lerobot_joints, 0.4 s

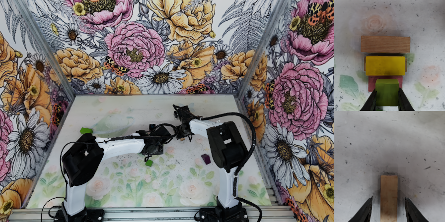R joints 20 114 71 -22 0 -1, 418 -146 30, 39 16 -91, 37 -93 0, 48. L joints -51 114 78 -36 -19 -49, 311 0 49, 43 -2 -90, 1 -100 3, 29. Camera -139 -58 884, 65 -1 -76, -1 -100 0
{"right_j1.pos": 20.4, "right_j2.pos": 113.8, "right_j3.pos": 70.8, "right_j4.pos": -22.4, "right_j5.pos": -0.4, "right_j6.pos": -1.3, "right_grip.pos": 52, "left_j1.pos": -51.3, "left_j2.pos": 114.4, "left_j3.pos": 77.8, "left_j4.pos": -35.7, "left_j5.pos": -18.7, "left_j6.pos": -49.1, "left_grip.pos": 31}

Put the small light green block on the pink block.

{"right_j1.pos": 20.5, "right_j2.pos": 115.0, "right_j3.pos": 70.4, "right_j4.pos": -21.9, "right_j5.pos": -0.2, "right_j6.pos": -0.7, "right_grip.pos": 50, "left_j1.pos": -51.3, "left_j2.pos": 116.4, "left_j3.pos": 77.5, "left_j4.pos": -35.5, "left_j5.pos": -18.4, "left_j6.pos": -48.7, "left_grip.pos": 0}
